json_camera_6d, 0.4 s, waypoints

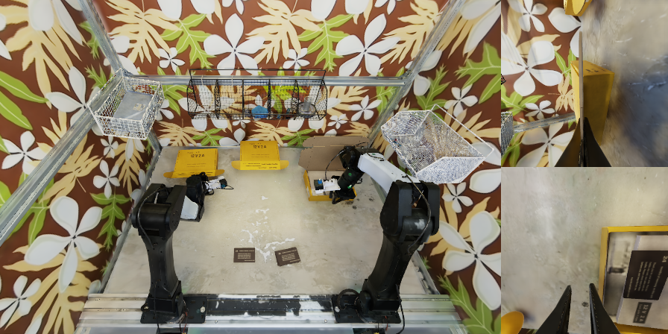R 349 134 832, -15 70 70, 1 -71 71, 22. L -223 34 934, -6 -57 82, 1 82 57, 2. Camera 802, 0 -63 -77
{"right": {"position": [0.349, 0.134, 0.832], "rotation": [-0.988, -0.112, -0.102, 0.007, -0.708, 0.706], "gripper": 0.022}, "left": {"position": [-0.223, 0.034, 0.934], "rotation": [0.998, -0.044, 0.042, 0.013, 0.822, 0.570], "gripper": 0.002}}

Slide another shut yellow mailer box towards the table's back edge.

{"right": {"position": [0.364, 0.102, 0.843], "rotation": [-0.995, -0.042, -0.096, -0.021, -0.818, 0.575], "gripper": 0.022}, "left": {"position": [-0.236, -0.012, 0.971], "rotation": [1.000, -0.001, 0.007, -0.003, 0.820, 0.572], "gripper": 0.000}}
